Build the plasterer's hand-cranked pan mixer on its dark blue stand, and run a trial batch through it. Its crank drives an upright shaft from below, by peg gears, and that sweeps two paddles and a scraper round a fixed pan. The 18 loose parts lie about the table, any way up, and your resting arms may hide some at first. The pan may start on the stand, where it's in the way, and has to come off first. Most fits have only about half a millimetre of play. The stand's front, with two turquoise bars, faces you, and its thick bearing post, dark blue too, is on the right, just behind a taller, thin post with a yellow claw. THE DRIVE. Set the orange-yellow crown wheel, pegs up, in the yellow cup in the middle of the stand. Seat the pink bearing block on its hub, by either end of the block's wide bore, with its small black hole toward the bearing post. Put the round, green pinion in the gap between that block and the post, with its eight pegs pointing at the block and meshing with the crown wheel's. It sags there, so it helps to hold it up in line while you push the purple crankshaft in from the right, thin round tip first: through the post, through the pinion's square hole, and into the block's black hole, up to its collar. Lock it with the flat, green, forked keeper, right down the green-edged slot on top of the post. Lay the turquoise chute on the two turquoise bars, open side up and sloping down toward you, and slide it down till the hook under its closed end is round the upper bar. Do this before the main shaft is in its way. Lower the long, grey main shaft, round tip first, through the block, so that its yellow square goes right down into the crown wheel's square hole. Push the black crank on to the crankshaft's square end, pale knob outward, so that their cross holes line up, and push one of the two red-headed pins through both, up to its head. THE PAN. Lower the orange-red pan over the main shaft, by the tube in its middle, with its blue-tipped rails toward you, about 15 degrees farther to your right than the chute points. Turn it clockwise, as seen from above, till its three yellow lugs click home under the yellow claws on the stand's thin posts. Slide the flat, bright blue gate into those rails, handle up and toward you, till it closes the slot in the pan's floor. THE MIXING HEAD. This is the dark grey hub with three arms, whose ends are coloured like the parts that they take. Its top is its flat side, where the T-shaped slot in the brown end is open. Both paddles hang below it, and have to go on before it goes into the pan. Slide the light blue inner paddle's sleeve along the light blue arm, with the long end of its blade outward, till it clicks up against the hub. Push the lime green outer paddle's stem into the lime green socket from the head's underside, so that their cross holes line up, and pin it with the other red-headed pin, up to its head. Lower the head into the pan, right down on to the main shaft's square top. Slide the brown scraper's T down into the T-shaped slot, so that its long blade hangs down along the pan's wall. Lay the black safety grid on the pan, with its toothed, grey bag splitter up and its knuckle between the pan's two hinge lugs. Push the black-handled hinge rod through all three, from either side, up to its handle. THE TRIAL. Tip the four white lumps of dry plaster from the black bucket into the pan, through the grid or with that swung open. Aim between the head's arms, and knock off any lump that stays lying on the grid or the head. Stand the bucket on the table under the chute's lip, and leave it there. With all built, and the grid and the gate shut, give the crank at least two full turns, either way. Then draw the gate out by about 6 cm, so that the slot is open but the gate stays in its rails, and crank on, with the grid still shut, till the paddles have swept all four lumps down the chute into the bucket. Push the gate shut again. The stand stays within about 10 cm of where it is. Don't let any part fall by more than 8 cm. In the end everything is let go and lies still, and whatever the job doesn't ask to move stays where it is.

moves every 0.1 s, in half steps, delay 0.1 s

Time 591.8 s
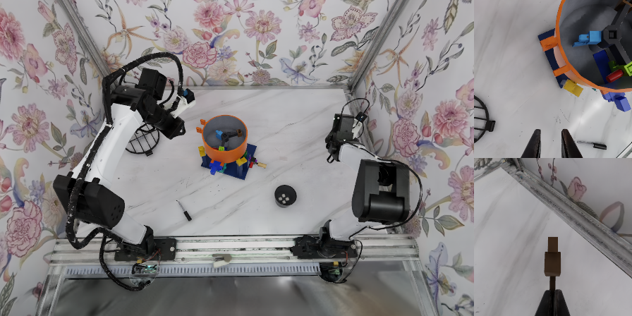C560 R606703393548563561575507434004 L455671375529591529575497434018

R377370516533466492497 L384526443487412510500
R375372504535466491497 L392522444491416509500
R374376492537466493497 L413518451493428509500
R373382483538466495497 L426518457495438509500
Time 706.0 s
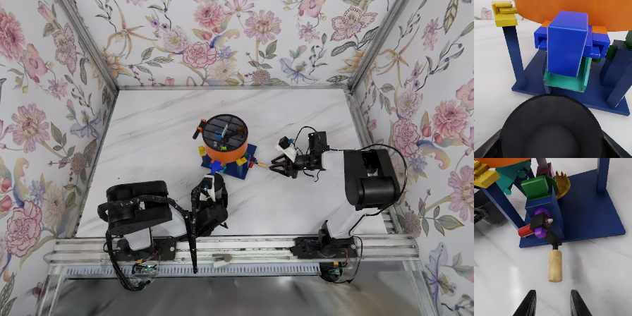C560 R537716368414549518534526591030 L481716351511529595599499489078

L504502501
hold
hold
hold
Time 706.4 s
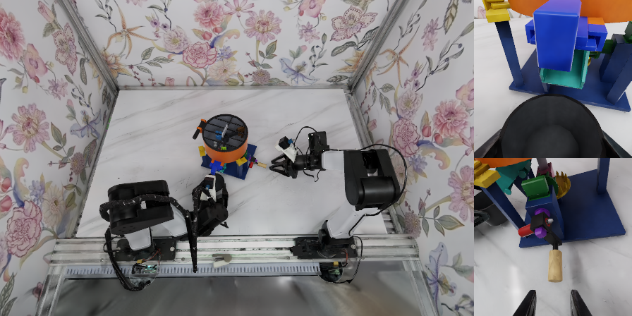C560 R537716368414549518533526591030 L481717351512530594599501487078

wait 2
L499502504502498500490
L499504510504498499490
L499502510
L502498514
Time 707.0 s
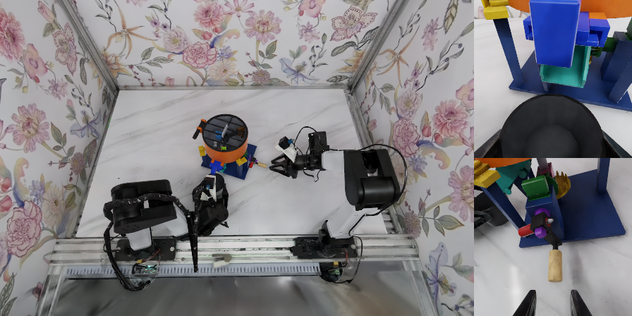C560 R537716368414549518533526591030 L481718351512530595599502487078

L504498516
L506498517
L508498517
L508504511
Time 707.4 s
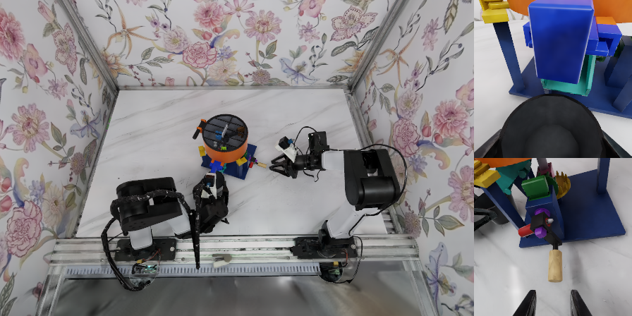C560 R537716368414549518533526591030 L481718354510529595599502489078

L507508507
L506508503
L504508499
L502508498
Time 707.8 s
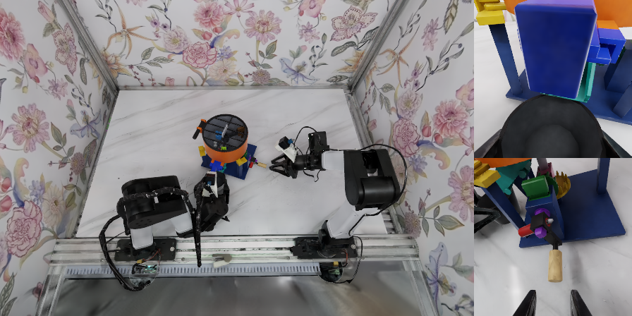C560 R537716368414549518533526591030 L482718355510528595599501489078

L502508498
L502508498
L502508498
L502508498
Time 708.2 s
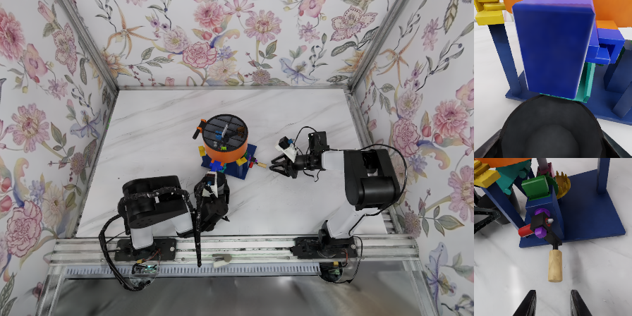C560 R537716368414549518533526591030 L482718356510528596599501489078

L502506498
L500508498
L500506498
L500506498
L500500500500500500490
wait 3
L500498500500500500516
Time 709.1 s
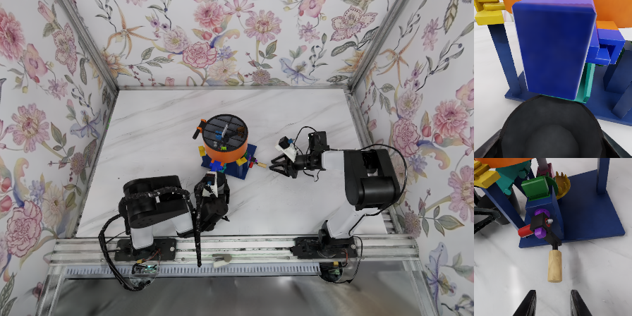C560 R537716368414549518533525591030 L482718356510527596599500489078

L500494500500500500516
L500494500500500500515
L496490501
L493482491504494497500
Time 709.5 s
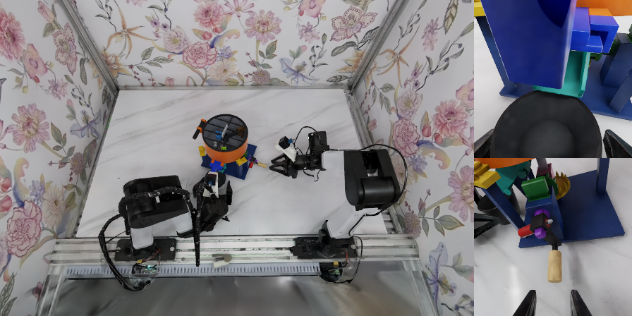C560 R537715368414549518533525591030 L483719355513530595599501486093

L489476477506494497500
L486470470505492495500
L484468468507490495500
L477470475508486497500
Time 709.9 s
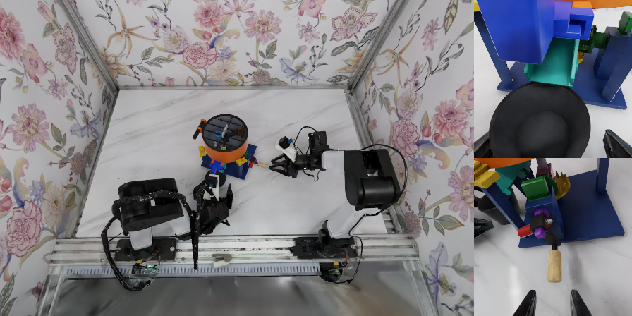C560 R537715368415549518533525591030 L484719352516532594599501483093

L473476481508486499500
L474476485508486499500
L474476487510486497500
L476474487510486497500
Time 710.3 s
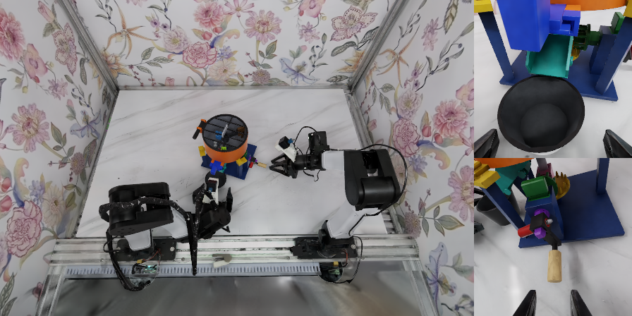C560 R537715368415549518533525591030 L484718348516533593599501483093

L476474485510486497500
L476472487512486496500
L479472495512486496500
L480472501512486496500
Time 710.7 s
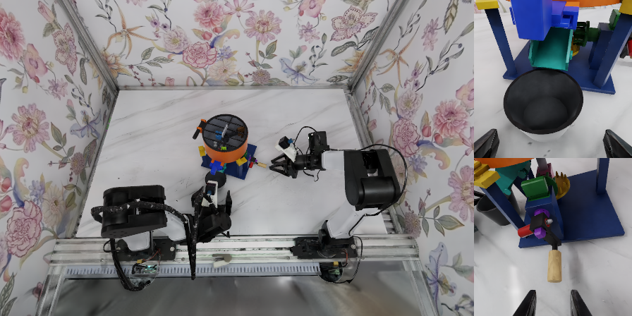C560 R537715368415549518533525591030 L483718345515533593599501484093

L482472504512488496500
L486470504511488494500
L488470504513488494500
L488470504513488494500
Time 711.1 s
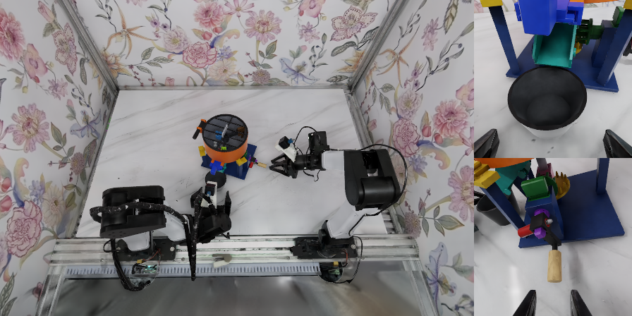C560 R537715368415549518533525591030 L482718345514533593599502485093

L491472505511490494500
L493478505510492497500
L494486503506494497500
L496494503
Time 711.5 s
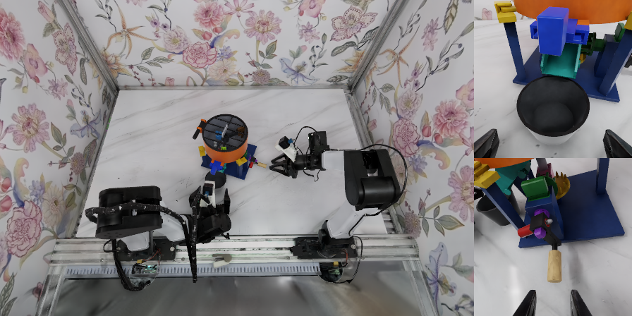C560 R537715368415549518533525591030 L481715345511529595599501488093

hold
hold
hold
hold
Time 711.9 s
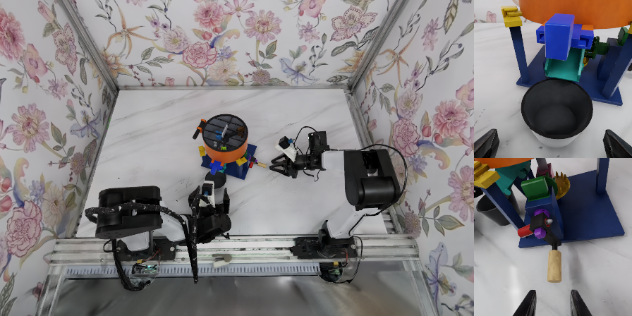C560 R537715368415549518533525591030 L480714345510528596599500490093

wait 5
L503492496498504500460
L507484493496504503460
L509466493488510504460
L509458495481516509476
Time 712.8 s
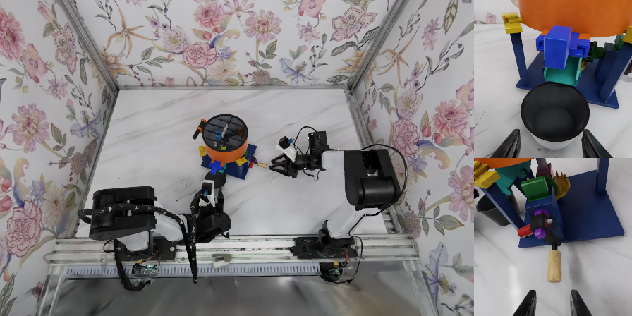C560 R537715368415549518533525591030 L481711345511528596599499489050

L500450498472524514485
L492454499464532521500
L484464502465536527500
L486476498466540531500
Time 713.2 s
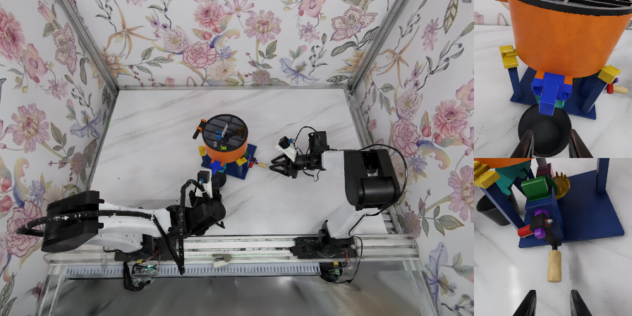C560 R537715368415549518533525591030 L482697346520535592598492482031

L494496499472536530500
L504504499477532525500
L511516494485524520500
L513516492490518513500
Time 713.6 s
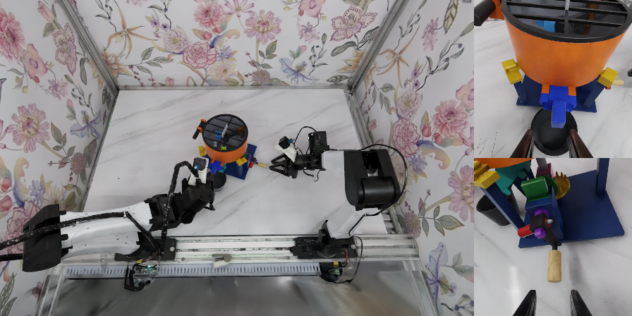C560 R537715368415549518533525591030 L479692348526547585596498472031

L515508492495514507500
L514502496496510503500
L514500498498508500500
L512498500498506498500
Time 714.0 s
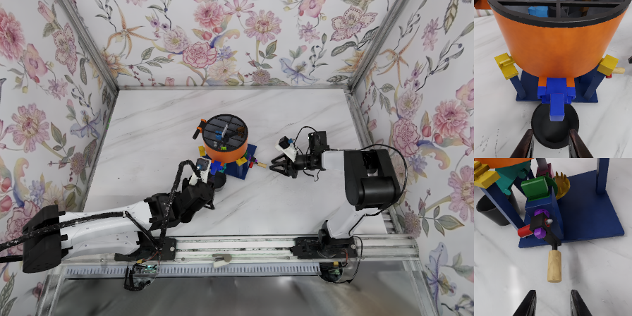C560 R537715368415549518533525591030 L479694347528550582594502467031

L510496501
L508496503
L506498501
hold
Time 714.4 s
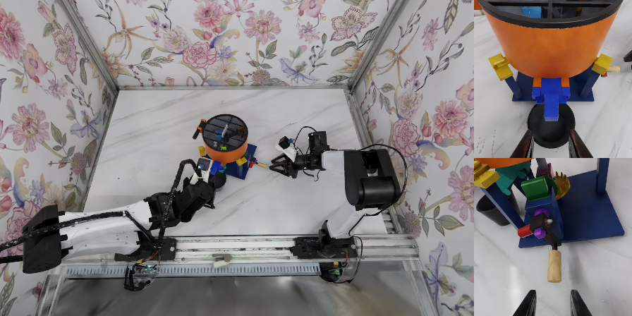C560 R537715368415549518533525591030 L480694347530551581594501465031

hold
L502496502
L500496502
hold
R489506506
R477512511
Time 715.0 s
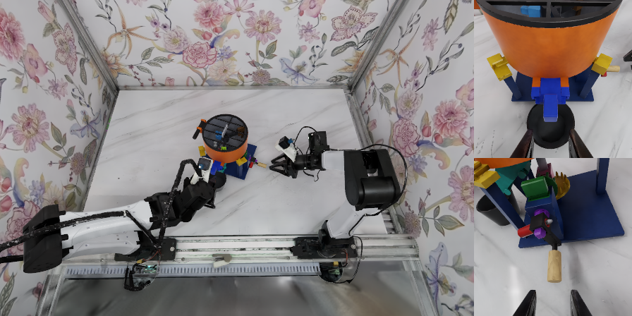C560 R537715368415549518534525591030 L480694347530551581594501465031

R465520513
R459530511
R463534511
R469532510496504499500
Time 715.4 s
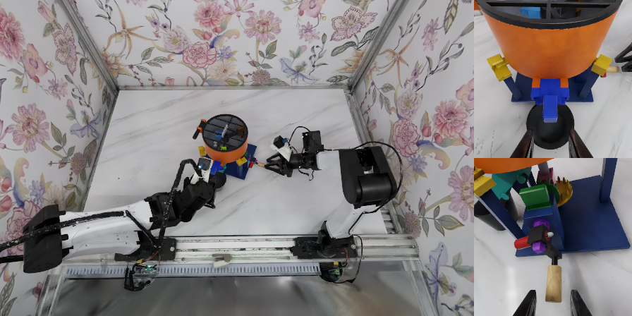C560 R531716370414548518532523592030 L481694347530551581594501465031

R483526506496506499500
R492522501496504499500
R497520496494504499500
R499522492492502499500
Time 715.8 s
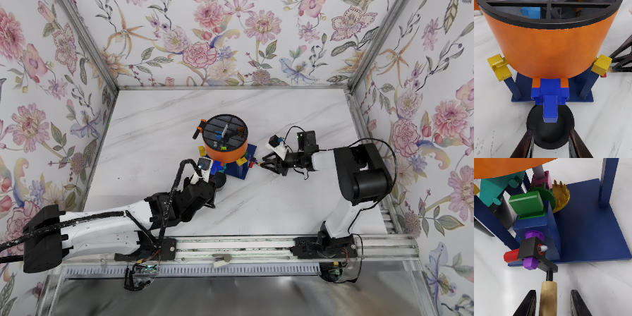C560 R528717372414548520533521592030 L480694347530551581594501465031

R499524490492502499500
R500524488492500499500
R500522488492500499500
R499512492
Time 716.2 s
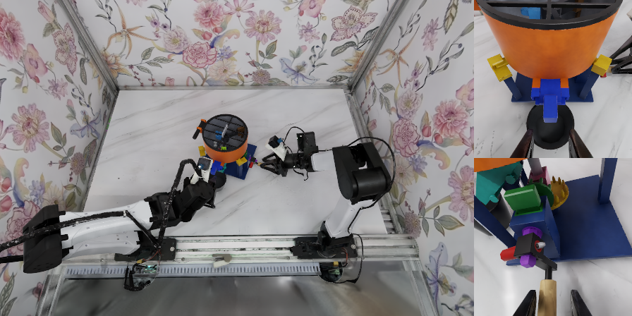C560 R528719371415548520534523591030 L480694347530551581594500465031

R499504496
hold
hold
hold
R500502500500500500470
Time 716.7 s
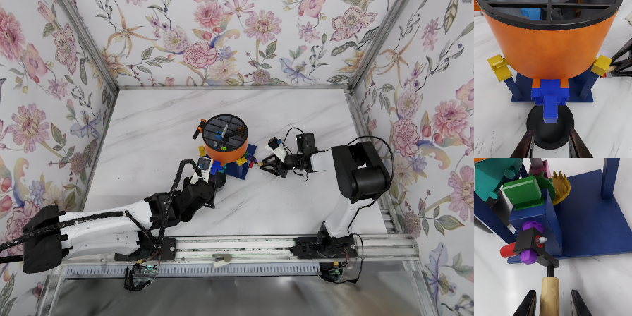C560 R528720371415549519534524591030 L480694347530551581594500465031

R500500500500500500470
R500500500500500500487
R500502500500500500486
R500500500500500500486
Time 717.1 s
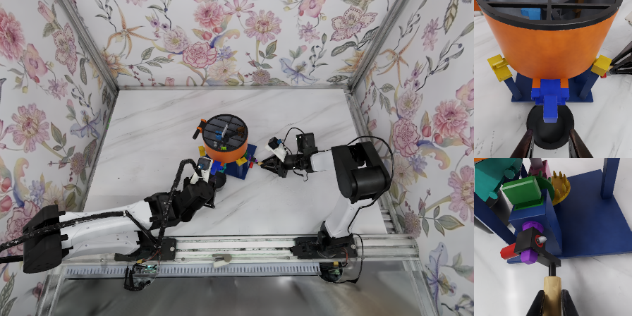C560 R528720371415549519534524591014 L480694347530551581594500465031

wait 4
R497502494
R494504489
R491504479
R488504471
R487498465
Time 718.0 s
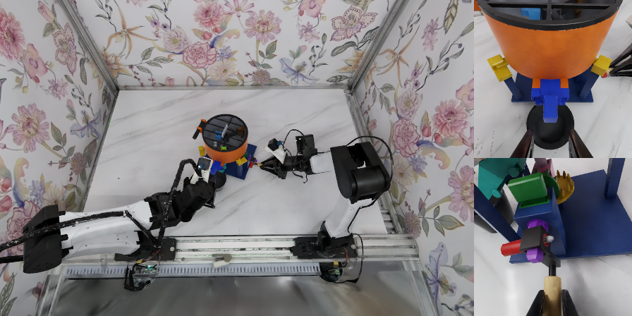C560 R528720369414548519533524591014 L480694347530551581594500465031

R489490465
R490482467
R490474467
R492466473
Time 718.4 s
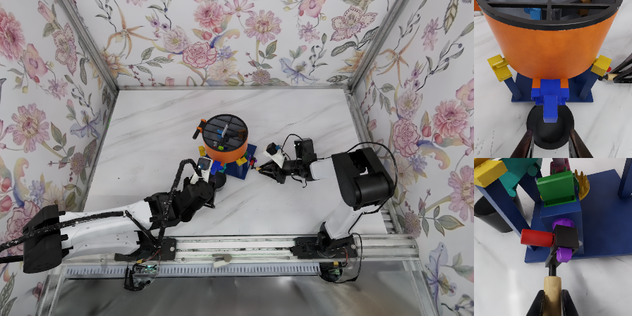C560 R526719364414548519533523591014 L480694347530551581594500465031

R493458477
R496454486
R499452492
R503450506
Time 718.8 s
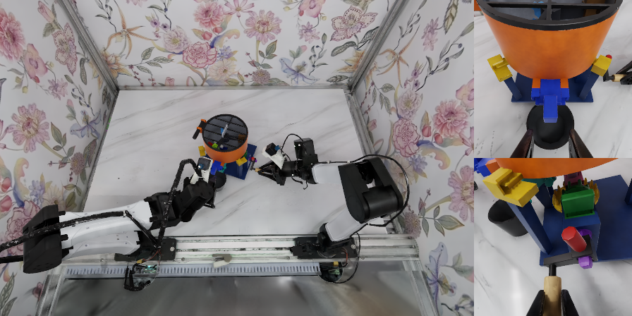C560 R525714361415549519534524591014 L480694347530551581594500465031

R504448516
R507448525
R508448531
R511452541506498503490
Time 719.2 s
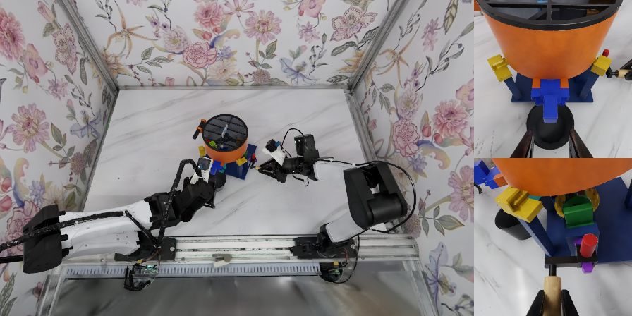C560 R525710361415551516534528590014 L480694347530551581594500465031

R513456551510498503490
R516468560512500500490
R519480566514502498490
R519492570516504498490
